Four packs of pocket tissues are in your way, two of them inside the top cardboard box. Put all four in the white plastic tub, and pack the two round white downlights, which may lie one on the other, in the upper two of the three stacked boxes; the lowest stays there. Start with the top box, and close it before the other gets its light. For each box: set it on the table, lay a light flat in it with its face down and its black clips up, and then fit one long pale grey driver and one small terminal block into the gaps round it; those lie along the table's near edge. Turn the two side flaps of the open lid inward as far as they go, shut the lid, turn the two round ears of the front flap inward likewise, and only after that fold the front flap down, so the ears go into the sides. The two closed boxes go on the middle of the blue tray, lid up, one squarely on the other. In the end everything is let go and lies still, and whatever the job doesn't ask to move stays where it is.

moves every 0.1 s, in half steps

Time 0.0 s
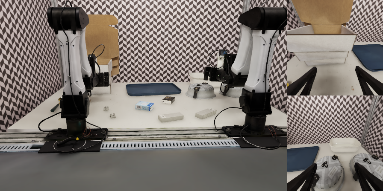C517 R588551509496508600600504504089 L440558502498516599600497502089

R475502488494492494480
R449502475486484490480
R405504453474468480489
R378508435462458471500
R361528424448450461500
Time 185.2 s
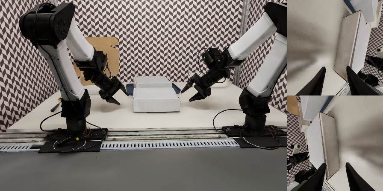C517 R544571472435568535570571493047 L477574467560570539570431517047

R449494567520490516500 L555468591536520481500
R458496544517492511500 L546474564526516484500
R473490524512494509500 L537468540521514486500
R478488510509494507500 L530468525517512488500
R486492503504494505500 L524468515513510489500
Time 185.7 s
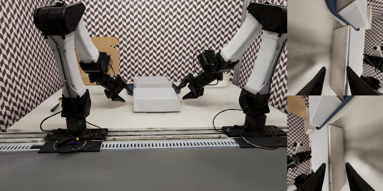C517 R540571480432562539567574500047 L481574477563564544568427508047

R489498498501494504500 L522474509509510490500
R492500494 L520478503505510490500
R492502494 L520480503505510490500
R494502494 L518482502504508492500
R494502494 L512486504502506495500
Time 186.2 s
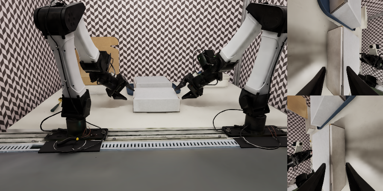C517 R539571480431561539566575500047 L482571478566561544566425504047

R496500495 L507492502
hold
L499504498
L497504499
L497504499
L497504499
L497504499
hold
L497504499
hold
L497502499
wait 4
R480500505 L513504502
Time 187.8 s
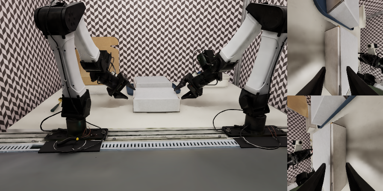C517 R538571479430561538566575502047 L484570478568560543565424502047

R460500508 L527504505
R451500511 L537506510
R455496518 L540500518
R476492521501508502500 L532492525506494498500
R487490517501508504500 L524486527508492497500
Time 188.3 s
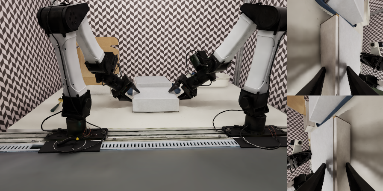C517 R533573480432563537568573501047 L489573477567563541567426504048

R481472507504496511500 L522486520507496495500
R473458497507486519500 L520486514506498494500
R458444489509478526500 L524474507506508487500
R443430482513470531500 L525464500509516482500
R443432484512472530500 L540452492511524477500
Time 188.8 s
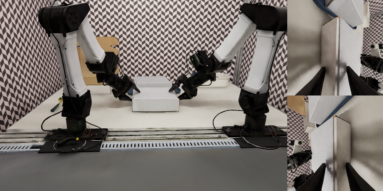C517 R533573480431563537568574500047 L489573479565563542568426505048

R446434485512472530500 L554442485513530472500
R449436488514476527500 L558442484512530473500
R449436488514476527500 L556444485512530473500
R449436488514476527500 L556444485512528473500
R449436488514476527500 L556444485512528473500
R449436488514476527500 L556444485511528471500
R449436488514476527500 L556444485512528473500
R449436488514476527500 L556444485512528473500
R449436488514476527500 L556444485512528473500
R443436482514476529500 L556446478511530471500
R436436476515474531500 L558448471510534469500
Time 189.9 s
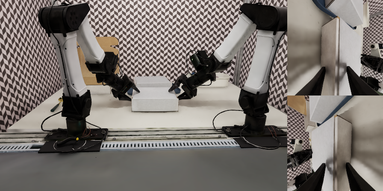C517 R532573480430562536567574501048 L488573479566563542568426504048

R437432478516474533500 L558444473512534468500
R436426480518474532500 L559442475514534468500
R436402480518474534500 L560418477514534468500
R436380480518474534500 L560394477516534467500
R436354482520474533500 L562370476516534467500
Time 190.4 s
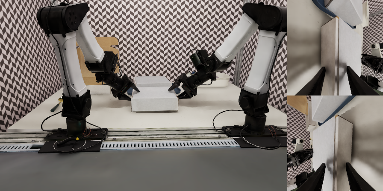C517 R532570479429561536566575503048 L488572478566562542568426503048

R436338486520474533500 L563348480518534466500
R438336488518474532500 L561346481518532466500
R439344483516474533500 L562350476514534468500
R441364476513472531500 L562370472512534466500
R440380474511472530500 L564386471510534467500
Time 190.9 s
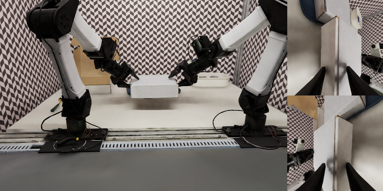C517 R532556480429559539565576505048 L488558479566561544567426501048

R441398476511472530500 L564404471512534466500
R441410476511472530500 L564414471512534466500
R440414474513472531500 L564420471512534468500
R441414476513472531500 L564420471514534468500
R441414476513472531500 L563418474514534468500
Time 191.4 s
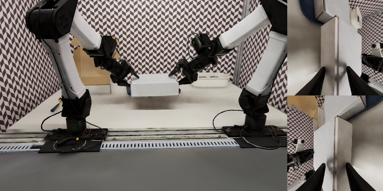C517 R532554480429560538566575504048 L488557479566562543567426502048

R441414476513472531500 L564418476514532468500
R441414476513472531500 L564418476514532468500
R441414476513472531500 L564416478516532467500
R441414476513472531500 L564416478516532467500
R442412493511472530500 L559414492512532468500
R441410508508472529500 L556410508511530471500
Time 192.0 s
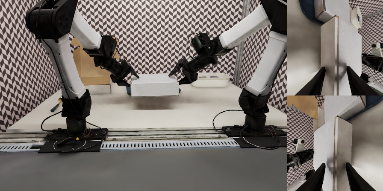C517 R532554480429560538566575504048 L488556479566562542567426502048

R441400520508470529500 L556400521511528471500
R441398525509470526500 L557396524511528471500
R442404522507468527500 L558400526510530469500
R443410524507468527500 L559406528510530469500
R440424536505466526500 L561416542510530469500
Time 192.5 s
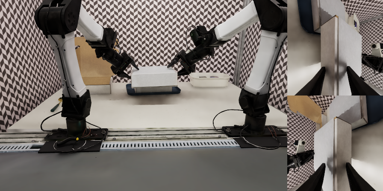C517 R531546492429559539565576504048 L487549490566562544567426504048

R442436546504464524500 L565424552511528471500
R441442555504464524500 L566428562513528470500
R440446553505464526500 L569430565515528469500
R439450549505464526500 L569432563513528470500
R436452548503464527500 L569432565513528472500
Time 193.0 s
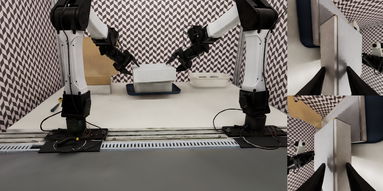C517 R531545509429560537566575504048 L488548505565562544567426506048

R434452547502464525500 L570432567513528472500
R433454545500464525500 L570432567513528472500
R432456543500464523500 L571434564513526470500
R431460539498464524500 L572436562511526471500
R428464538498464524500 L574438561511526471500
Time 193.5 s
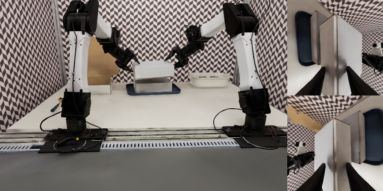C517 R531544531428559537565575507048 L488548525564561547566426507048

R429468533495464523500 L575438563509526471500
R428474523493464524500 L575444552510526473500
R426480511491464522500 L577450543510526473500
R425490490491466522500 L578454528512526473500
R423498480491466522500 L577456522513526472500
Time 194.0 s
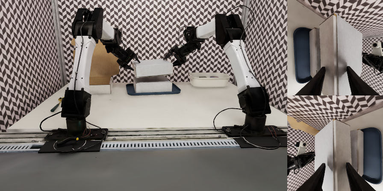C517 R531544546428558537565575510048 L488548539563561548566425508048

R423498468491468522500 L578456511513528472500
R422494464492468524500 L577450507516526473500
R422484458493468524500 L577442501518528473500
R422476453494468525500 L576432494518528473500
R422470453494468525500 L576428494520528472500
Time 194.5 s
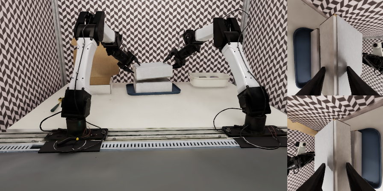C517 R531549549428560535566575508048 L488553542563562547566425510048

R421470451494468525500 L576426494520528472500
R421470451496468525500 L576428493520528472500
R423472451496468525500 L576428493520528472500
R423472451494468525500 L576428493520528472500
R423472451494468525500 L576428493520528472500
R425470448496468525500 L577436490518528473500
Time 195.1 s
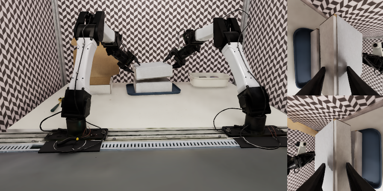C517 R531548549427559535565575509048 L488553542563562547566425510048

R425470444498470524500 L576444488516528473500
R426470441498470524500 L576454486514528474500
R426468441500470525500 L578464486512528475500
R426462441502470525500 L578468486512528475500
R428452445505470528500 L579472485512528475500
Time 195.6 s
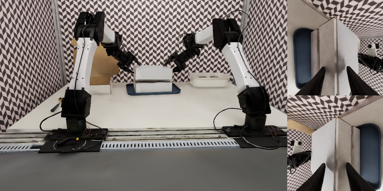C517 R532555547428561533566575506048 L488553542563561547566425510048

R427446449509470526500 L579474483512526475500
R426438452510470528500 L579478483510526475500
R427440454510470528500 L578478481510528475500
R427446454509470526500 L578478481508528476500
R426454452507470525500 L577480479508528476500
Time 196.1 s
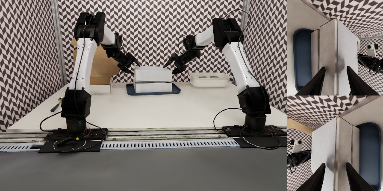C517 R532556547427560533565575508048 L488555543563561548565425509048

R426462452504470524500 L579482479508526474500
R428472451500472523500 L579486477504526475500
R428484451497472522500 L578490475502526476500
R432494450495474521500 L577490473501526478500
R431502448491474518500 L577498471499526479500
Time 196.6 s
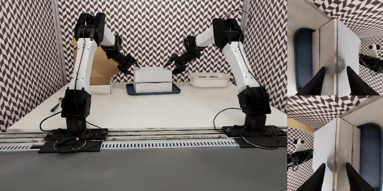C517 R531556547426558534564576509048 L488557543563561548565425509048

R431502448491474518500 L577496471499526479500
R431498448489474517500 L577496471499526479500
R431498448489476517500 L577496471499526479500
R431498448491474516500 L577496471498526477500
R430498446489474517500 L577496471498526477500
R430498446489474517500 L577496471499526479500
R431498448491476516500 L577496471499526479500
R431498448491476516500 L577496471499526479500
R449500456490480514500 L558494478500520483500
R465498468491486512500 L537490485499512485500
R486506477492492507500 L516496490499506490500
R506512487492498503500 L496504495496500495500
R512498487492498503500 L490494489498502494500
R519484487495496504500 L482484485497502492500
R531474491497496503500 L473472482499504496521
R546462499500498500500 L455458486502502499521
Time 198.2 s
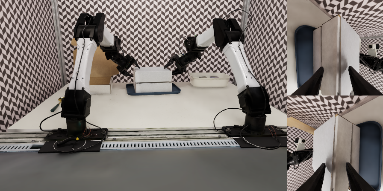C517 R533557546425558532563577509048 L486558541564561545565424510062

R557432486502500499522 L448426472504500501512
R557408469502500499522 L448394455506500500500
R553400422501498502531 L458382415508502499520
R549396385501498502519 L464394379506504498520
R545420361499496503511 L469430358501504497511
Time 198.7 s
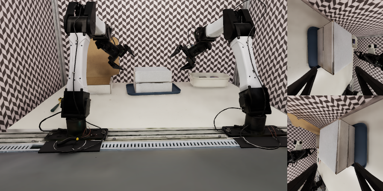C517 R544542537426558534564576510087 L477541529563561548566425508087

R541444363 L472456359
R534470386 L476474383
R530486403494498502500 L479480404
R520492431 L486484435
R516494448 L491488450
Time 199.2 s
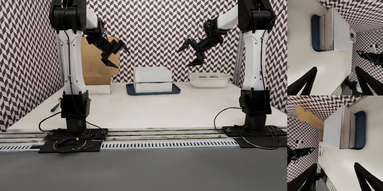C517 R549535518426558534564576512088 L473536509564561548566425508087

R510496467 L496492470
R508500476 L495496480
R506500481494500502500 L496496489
R506500481494500502500 L496496489
R507500483494500502500 L499496490
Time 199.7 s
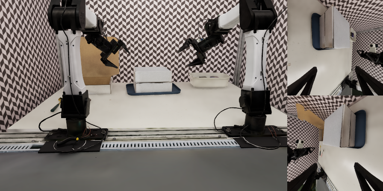C517 R550535517426558534564576512088 L473536508564561547566425508087

R507498483 L499496490
R505498485 L497494492
R502498489 L498494494
R500500494 L499496496
hold
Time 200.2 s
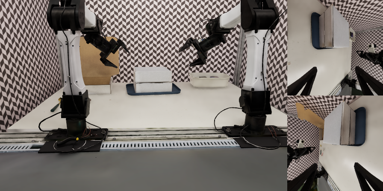C517 R550535515425558533564577510088 L472535506565560547565424508088

hold
hold
hold
hold
hold
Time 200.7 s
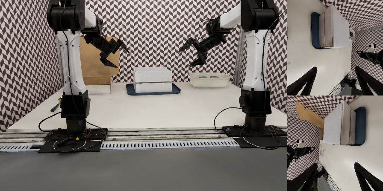C517 R550535514425558533563577510088 L472535506565560547565424508088

hold
hold
hold
hold
hold
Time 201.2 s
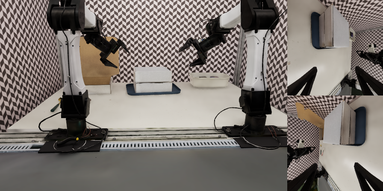C517 R550535514425558533563577510088 L472535506565560547565424508088

hold
hold
hold
hold
hold
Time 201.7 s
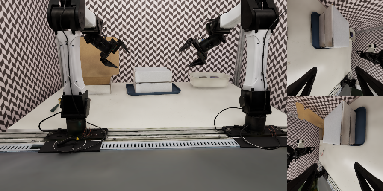C517 R550535514425558533563577510088 L472535506565560547565424508088

done
